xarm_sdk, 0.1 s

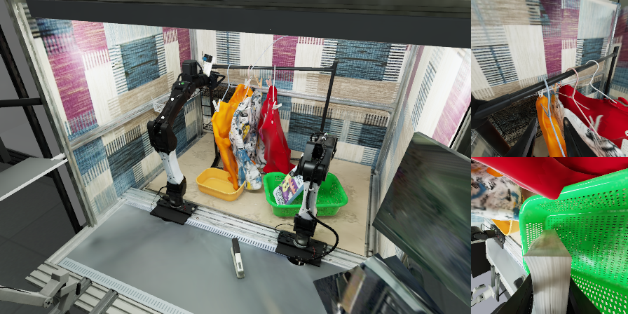R 251 -218 164, 2 57 -82, 32 -78 -54, 33. L 387 239 545, 92 -40 -2, -40 -91 -12, 36. Camera -884 -374 969, 78 33 -53, 39 -92 0
right.set_servo_cartesian([251.3, -218.0, 164.1, -146.9, -11.3, 15.2])
right.set_gripper_position(310)
left.set_servo_cartesian([387.1, 239.4, 545.0, -97.6, -83.2, -106.0])
left.set_gripper_position(337)

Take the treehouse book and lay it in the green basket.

right.set_servo_cartesian([247.9, -209.0, 159.6, -146.7, -11.6, 16.7])
right.set_gripper_position(431)
left.set_servo_cartesian([387.1, 239.4, 545.0, -97.5, -83.2, -106.2])
left.set_gripper_position(333)
